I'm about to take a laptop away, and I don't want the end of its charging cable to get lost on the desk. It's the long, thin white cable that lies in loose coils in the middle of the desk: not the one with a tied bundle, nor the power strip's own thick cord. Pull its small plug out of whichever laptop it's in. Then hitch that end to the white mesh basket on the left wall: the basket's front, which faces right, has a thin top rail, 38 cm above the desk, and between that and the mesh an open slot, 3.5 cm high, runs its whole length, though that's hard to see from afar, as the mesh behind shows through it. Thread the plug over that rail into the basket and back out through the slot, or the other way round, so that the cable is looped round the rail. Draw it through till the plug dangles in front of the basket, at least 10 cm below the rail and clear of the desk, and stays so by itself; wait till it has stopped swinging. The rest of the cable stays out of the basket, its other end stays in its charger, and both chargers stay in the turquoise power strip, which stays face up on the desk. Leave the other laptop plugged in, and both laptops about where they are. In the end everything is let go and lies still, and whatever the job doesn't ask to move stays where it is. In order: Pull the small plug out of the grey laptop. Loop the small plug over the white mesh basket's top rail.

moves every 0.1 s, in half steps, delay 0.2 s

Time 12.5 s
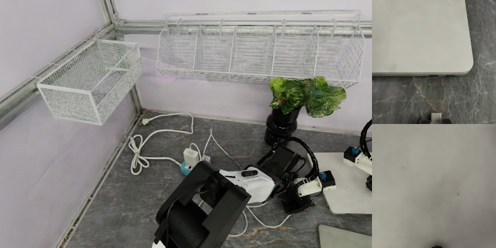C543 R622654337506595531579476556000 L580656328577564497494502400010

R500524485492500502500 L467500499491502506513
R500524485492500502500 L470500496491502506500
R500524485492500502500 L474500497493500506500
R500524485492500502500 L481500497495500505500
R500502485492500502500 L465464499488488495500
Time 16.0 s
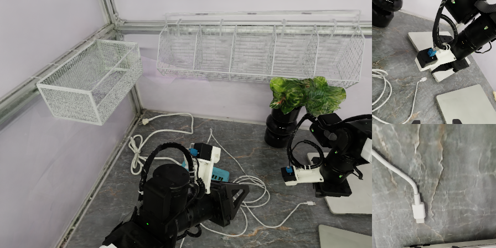C543 R581648331500600504514496599024 L522605314583530547554438443024

R489474490497490497500 L490452509504490484500
R491474488497490497500 L490450509506490484500
R494472491498492499500 L496452507508492485500
R497474495 L500458508509494487500
R500474494 L503460510510496489500
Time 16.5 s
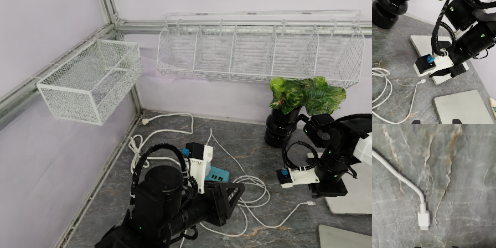C543 R578648330501600502509498600024 L520603313582529549555435448024

R502476493 L505462511510496489500
R502474493 L505460511511498489500
R502474493 L505458511511498489500
R501478496 L505458511513498488500
R501484496 L505460509512498491500
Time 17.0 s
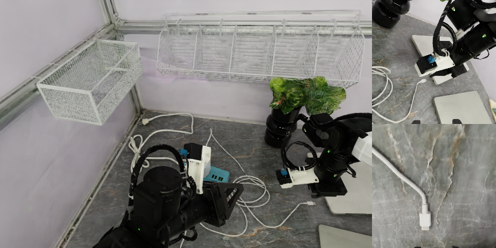C543 R578647330501600502507498600024 L519603313582529550555434449024

R501490498 L504466507511498493500
R500490500 L503474505509500494500
R501490502 L503478503507500496500
R499492504 L504484501
R499494502 L502490499
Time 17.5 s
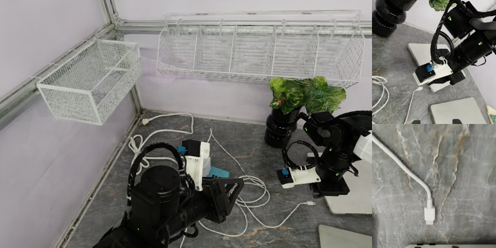C543 R578646329501600500507499600024 L520600314582524552553434447024

R499494502 L502494499
R499496502
R499496502
R499496502
R501496502
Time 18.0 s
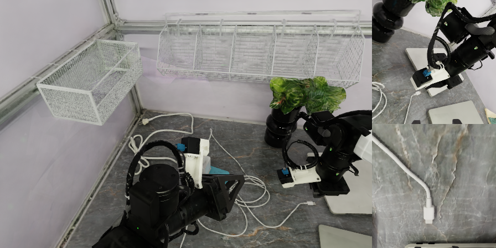C543 R578645329501600501507499600024 L520598315582522553553434446024

R501496502
R501496502
R501496502
R501496502
R501496502
R500496500
R497520497498500501500 L500504500492490494500
R494540493 L498502501488482487500
R494544493496500499500 L498504501486480487500
R491546496496502501500 L497508503483476484500
R491538505 L493516506481474482500
R494544500496502501500 L493522504481474482500
R495544497 L491522505480472480500
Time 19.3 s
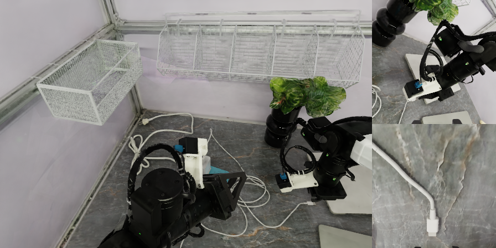C543 R578650328502600500506500600024 L521595315578520559553429454024

R495540497 L491518505482470480500
R497544495494502502500 L491516506483472482500
R497542495494502502500 L489516507483472482500
R497542497 L488516507483470482500
R497544495494502502500 L489518505480470480500
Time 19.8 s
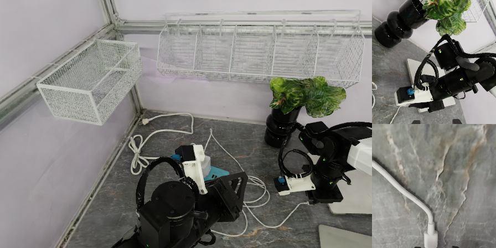C543 R578654329502600501506499600024 L521596315571518568551420468024

R497540495494502502500 L489520505484476486500
R496536493494502500476 L488522507483472484500
R496530493494502500476 L488522507480468480500
R498528492492502500491 L491522506477464477500
R497528490492502500500 L490524509474460474500
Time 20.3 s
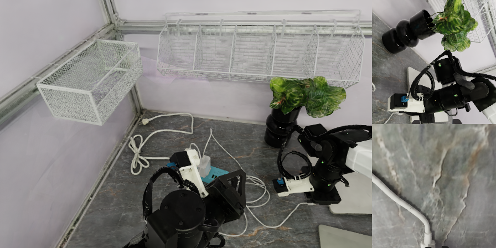C543 R577656329501600502506498600005 L520595315562517576546413482024

R499528490492502500500 L489520511480468480500
R499528490492502500500 L489510511488478487500
R497528490492502500500 L488508509492486492500
R498524492494502500500 L495510505495492497500
R498522492494502502500 L499512502496494499500
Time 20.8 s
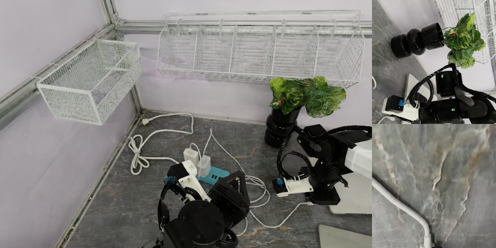C543 R577657329501600501506499600000 L519597315551518584538407497024

R498520492494502502500 L501512502
R498520492494500502500 L502510501
R498520492494500502500 L501508502
R498520492 L500504500
R498520492494500502500
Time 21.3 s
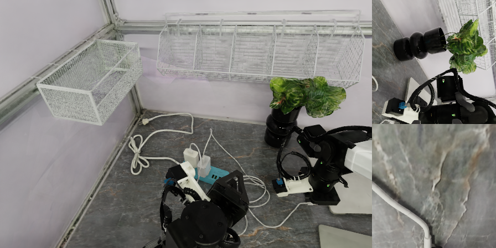C543 R577657329501600501507499600000 L519597316549519585537407500024

R498520492494500502500
R498520492
R498520492
R498520492494500502500
R498504492
R498490492
R503486487494500502534
R505482480496500501534
R505484480496500501522
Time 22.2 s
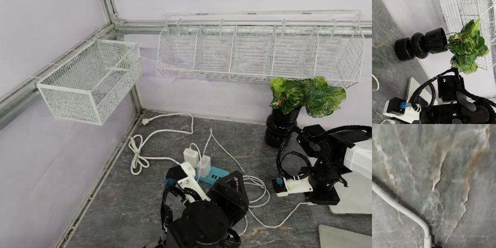C543 R577657329502600501507499600006 L519598316548520585537407501024

R505484480
R506494484
R504500484
R504506484
R506506484
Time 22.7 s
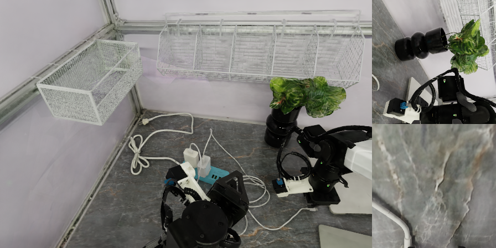C543 R577657329501600500507500600033 L519598316548520585537407501024

R504512484
R504518484
R504524484494500500500
R504528484494500500500
R506528484494500500467
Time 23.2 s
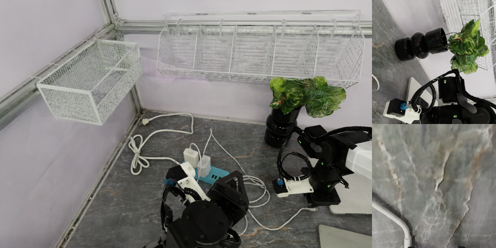C543 R577657329501600502507498600033 L519598316548520585537407501024

R504528484494500500467
R505528497498500499487
R507524512
R507524512
R506524509
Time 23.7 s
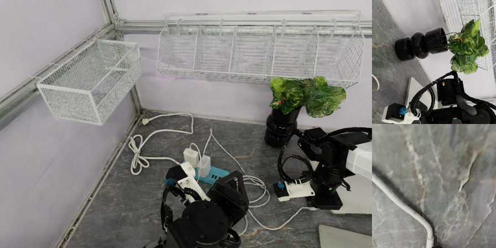C543 R577657325501600497507503600000 L519598316548520585537407501024

R506522509
R506522509
R506524509
R506522509
R506524509
R506524509
R506524509
R506524509
R506524509
R506524509
R507522511
R506524509
R507524511
R506506507
R503488503
R503474503
R501460502
R500450500
R501438496
R501444498506500498532
R502452499506500500532
R501454504508500500521
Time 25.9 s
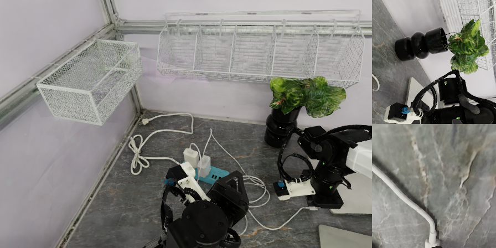C543 R577655324501600495508505600011 L519598316548520585537407501024

R502454508508500500500
R502454508508498500500
R502454508510498499500
R502460508508498500500
R502464506508498500500
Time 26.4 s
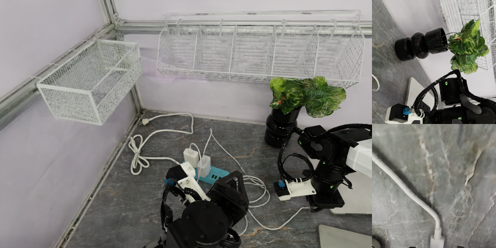C543 R577654324501600495508505600032 L519598316548520585537407501024

R502468506508498500500
R502476506506500500500
R501490504
hold
R502508499
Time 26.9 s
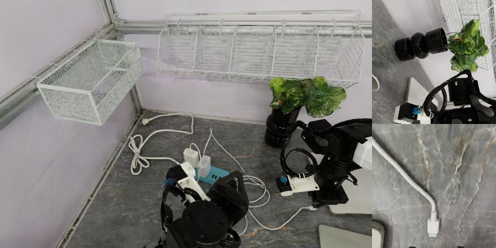C543 R577649325501600498508502600032 L519598316548520585537407501024

R502508499
R500508500
R500508500
R500506500
R500506500
R500506500
R500506500
R500506500
R504522499500504500500
R508538498500508500500
R507538496500508500500
R507528502502508499500
R503520510504506501500
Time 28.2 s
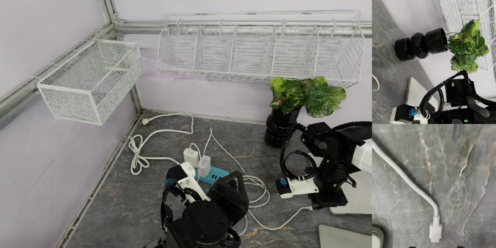C543 R577652324501600497508503600032 L519598316548520585537407501024

R503514510504504501500
R503520503
R502524501
R502526499
R502524501
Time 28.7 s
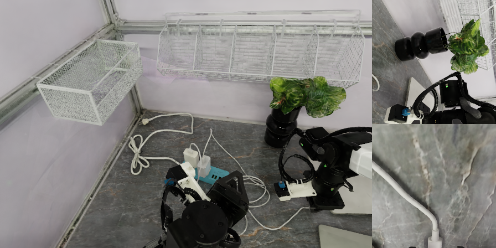C543 R577656324501600498509502600032 L519598316548520585537407501024

R502526501
R502528501
R504526499
R504522499
R504518499
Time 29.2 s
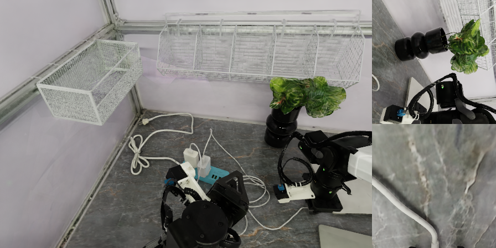C543 R577658324501600499509501600032 L519598316548520585537407501024

R503518497
R503518497
R503518497
R503518497
R501518498
R501518498
R503518497
R501518498
R503518497
R501518498
R501518498
R501518498498504501469
R501518498498504501469
R503516497498502501487
R505516497498502499491
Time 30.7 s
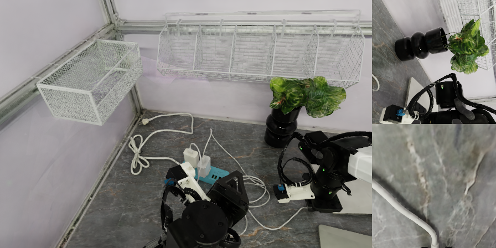C543 R577658324501600499510501600012 L519598316548520585537407501024

R503516497498502499491
R503516497498502499491
R503516497
R503516497
R503516495
R503516495
R503516495
R503516495
R503516495
R503516495
R503516495
R503516495
R503516495
R503516495
R503516495
R503486495 L513506503502504501500
R503456495 L524512506502506501500
R501454498 L524512506502504501500
R491434498499510504491 L529516507505506503500
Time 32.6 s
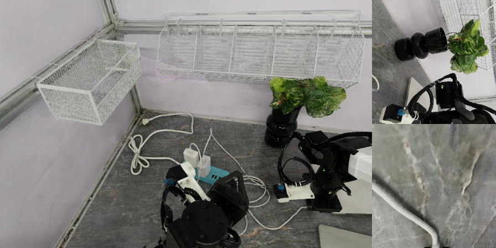C543 R577658324501600500511500599010 L519598316549519585537407500024

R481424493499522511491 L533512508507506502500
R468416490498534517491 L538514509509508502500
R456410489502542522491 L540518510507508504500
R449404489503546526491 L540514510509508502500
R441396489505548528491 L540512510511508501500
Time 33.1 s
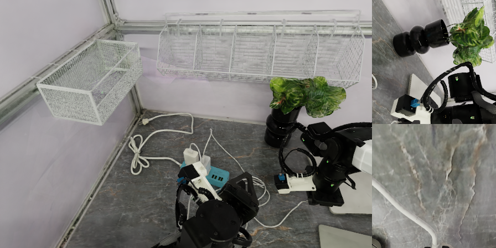C543 R576651325498600500521501598010 L525602317551520584540408497024

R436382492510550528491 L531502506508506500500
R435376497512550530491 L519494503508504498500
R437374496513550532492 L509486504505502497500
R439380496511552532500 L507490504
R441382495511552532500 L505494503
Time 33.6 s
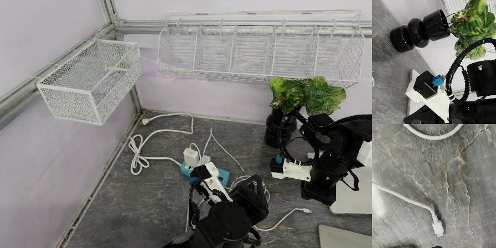C543 R567641325488599503548503587000 L530605318554518582542409493024

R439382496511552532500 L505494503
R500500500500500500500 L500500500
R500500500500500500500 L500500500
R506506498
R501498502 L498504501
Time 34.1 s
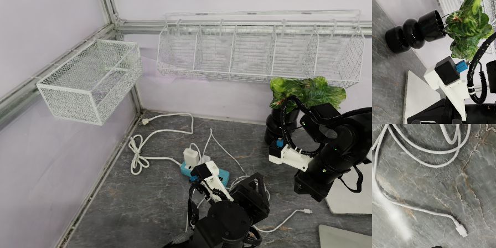C543 R560632323480598508567508574000 L530603318554516582540409492024

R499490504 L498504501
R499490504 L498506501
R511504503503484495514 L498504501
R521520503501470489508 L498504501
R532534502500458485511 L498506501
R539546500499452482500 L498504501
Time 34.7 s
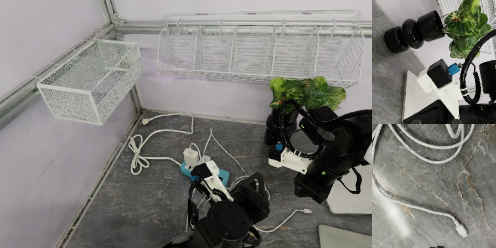C543 R561634323481598506564508576007 L531603318555516582540409491024

R541546499499448482511 L498504501
R541544499501444481508 L498504499
R538544502501442481511 L499504498
R539544500501442479508 L499504498
R535544501499448482509 L498504501
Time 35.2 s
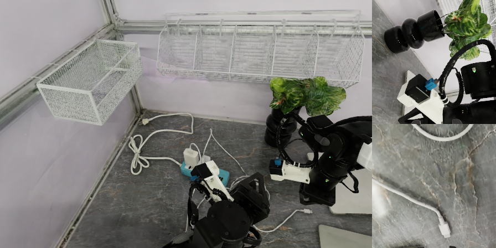C543 R568643323490599501543503590022 L531603318555516582540409491024

R532542502500452484505 L498504501
R524540504501466489500 L498504501
R516538504500478494500 L499504498
R509524504501486496500 L499504498
R503520505501492498500 L499504498
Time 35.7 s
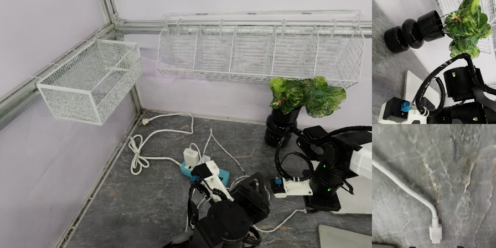C543 R573652322499600499518502598032 L531603318555516582540409491024

R503520503502494499500 L498504501
R502522501 L498504501
R502516499 L498504501
R503510503 L499504498
R502512501
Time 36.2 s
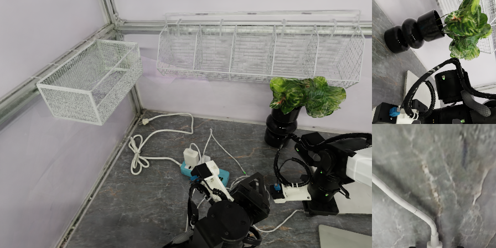C543 R574657322500600499516501599032 L531603318555516582540409491024

R502516499 L500504500
R503520497
R503518497
R503518497
R503518495
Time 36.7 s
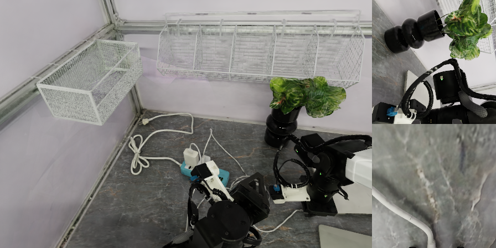C543 R574658323500600500515500599032 L531604318555516582540409491024

R503518495
R503518495
R503518495
R503518495
R503518495
R503518495
R503518495
R503518495
R503518495
R503518495
R503518495
R503518495496496499469
R503518495496496499469
R504518499498496499487
R502518501498496499491
R502516501498498499491
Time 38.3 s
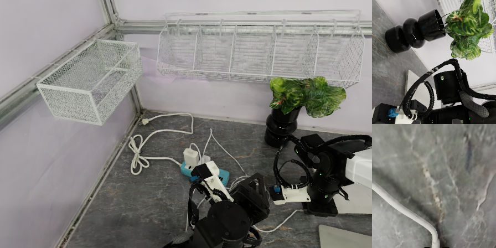C543 R574658322500600499515501599010 L531604318555517582541409491024

R502516501498498499491
R502516501
R502516501
R502516501
R502516501
R502516501
R502516501
R502516501
R502516501
R502516501
R502516501
R502516501
R502516501
R502516501
R502496501 L499500504
R502474501 L500500508
R501456502 L500500506
R498438501 L501498504
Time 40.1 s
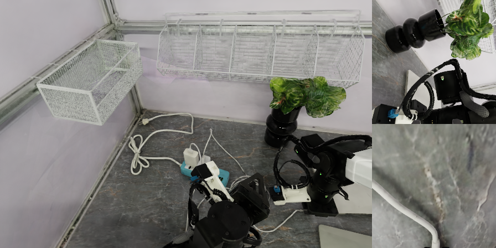C543 R574658322500600499514501599010 L531604318555517582541409492024

R491422496501512504491 L499494504
R485414492501522510491 L499492504
R476412488502532514491 L497492505
R468404490503538520491 L499492504
R459394492506540523491 L499492502
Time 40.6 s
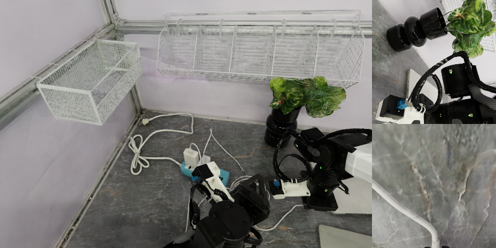C543 R573654324500600499518501598010 L531605318555518582541409492024

R458384497509542525491 L501492502
R453376496511544526491 L501494502
R449372495511544526491 L501494502
R448372493512542528491 L500494500
R447374494512542528491 L500494500
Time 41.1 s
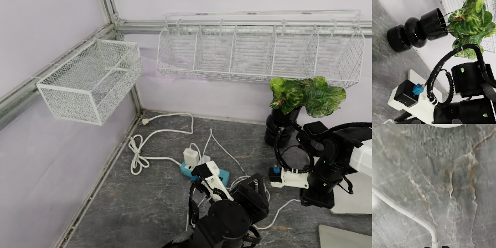C543 R569648324492600500540503592010 L531605319555518582541409492024

R450376493510542528491 L502494499
R450376493512542528491 L500494500
R450376493512544528491 L500494500
R450374493512544528491 L500494500
R451374495514542527491 L500496500
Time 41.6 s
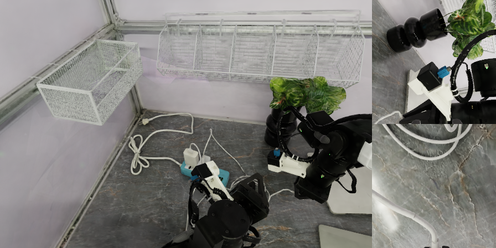C543 R563638325483598506560505580010 L531605319555517582541409492024

R451374496514542529491 L500496500
R453376494514540527491 L500496500
R457380495514536527491 L500496500
R462384498515532525491 L500496500
R470396498516522521491
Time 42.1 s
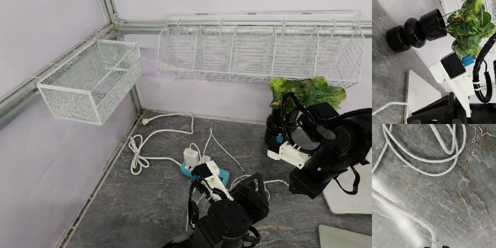C543 R556630324477597512577511563010 L531605319555517582541409492024

R473400499515520519491
R475400499517516518491
R473400499517516518491
R472398497517516518491
R474398497518516520491
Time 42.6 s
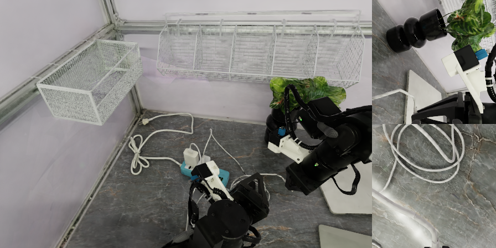C543 R553626324475596515584514553010 L531605319555517582541409492024

R475398499517514518491
R479402497519510518491
R482408496517506516491
R484416494516504514491
R486420493514502513491
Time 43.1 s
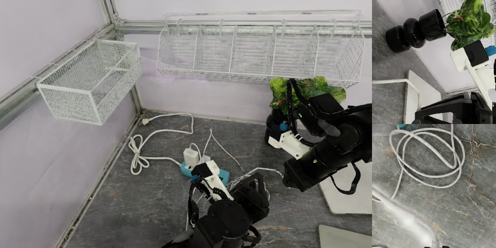C543 R552622325473594519587516547010 L531604319555517582541409491024

R486420493516502512491
R486420493516502512491
R488426493513500511491
R491442496511500510491
R495470497505500505491
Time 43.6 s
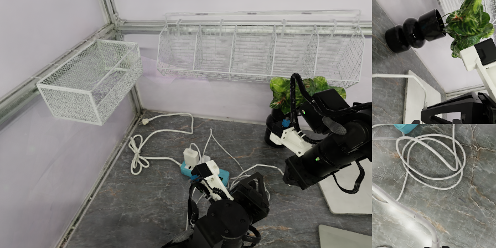C543 R551618325471593522587517546010 L531604319555517582541409491024

R501500496
R501516498
R501516498
R501516498
R502514499
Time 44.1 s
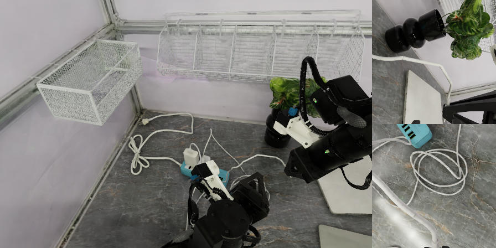C543 R549610325467590527587518547010 L531604319555517582541409491024

R500514500
R500514500
R500514500
R500514500
R500514500
R501510502
R501506504
R501506504
hold
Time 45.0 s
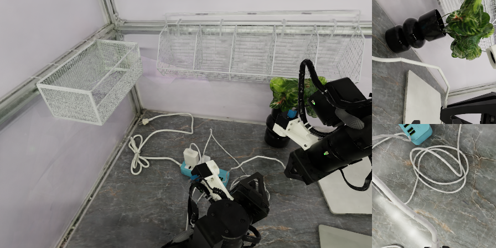C543 R549611324467591526587518547010 L531604319555517582541409491024

hold
R501496502
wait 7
L509500518491498490500
L516500537484496477500
L522504552477494467500
L525518555469494463500
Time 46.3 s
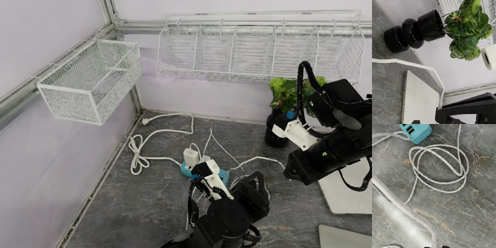C543 R549612324468591525587518546010 L531603320555516582538408492024

L528520549472498464500
L528514542477498469500
L524510535483500474500
L518510522488500480500
L513512519493500488500
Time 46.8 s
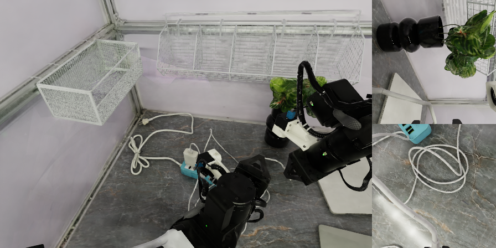C543 R549612324468591525587518546010 L535603330554517582522403506024

L513512517494500493500
L513512519495500495500
L514514521
L513518519
L512520520
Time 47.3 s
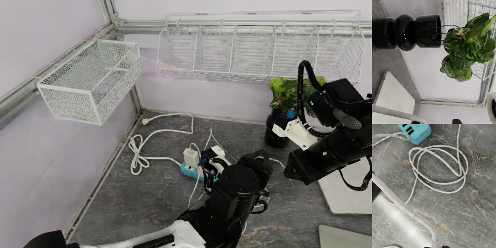C543 R549612324468591526587518546010 L538603334555516582516402509024

L509518516
L506514513497500497476
L505514509497500497476
L504514507497500497492
L503512505
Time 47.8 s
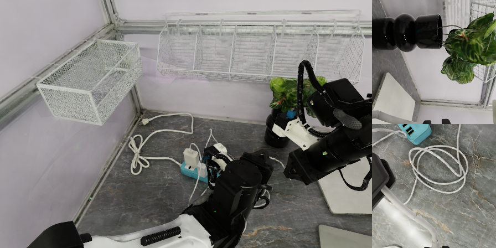C543 R549612324468591526587518546010 L539604335555517581516402510006

L503510505
L503510503
L502506501
L502504499
L500504500
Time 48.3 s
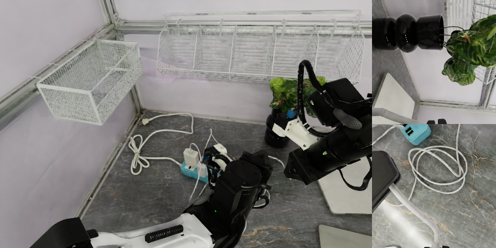C543 R550612325468591526587517546010 L539605336555517582515402510003

L500504500
L500504500
L500504500
L500504500
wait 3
R500500500500500500521
R499502498500500500521
R499502498500500500517
hold
